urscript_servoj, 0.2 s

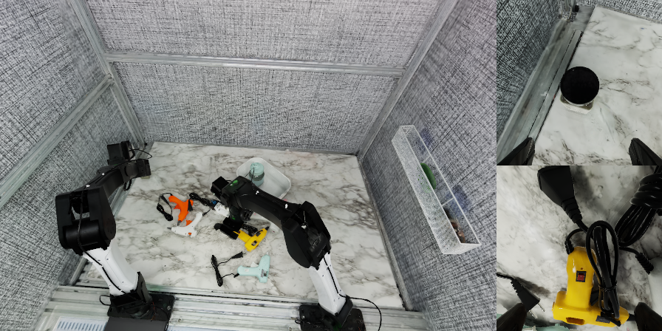R joints 50 124 104 -70 0 -13, 267 13 76, -1 -1 -100, 89 -45 0, 88. L joints 19 107 74 -13 0 0, 476 463 126, 66 22 -72, 32 -95 0, 79. Camera -111 -30 879, 65 2 -76, 6 -100 2
servoj([0.8739, 2.1659, 1.8209, -1.2292, -0.0056, -0.2303]) # right
rq_move(2) # right
servoj([0.3262, 1.8659, 1.2987, -0.2345, 0.0009, -0.0005]) # left
rq_move(27) # left

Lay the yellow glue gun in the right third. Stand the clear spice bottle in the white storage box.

servoj([0.8658, 2.1809, 1.6961, -1.0878, -0.0022, -0.2219]) # right
rq_move(0) # right
servoj([0.3303, 2.0253, 1.3991, -0.1786, 0.0032, 0.0015]) # left
rq_move(29) # left
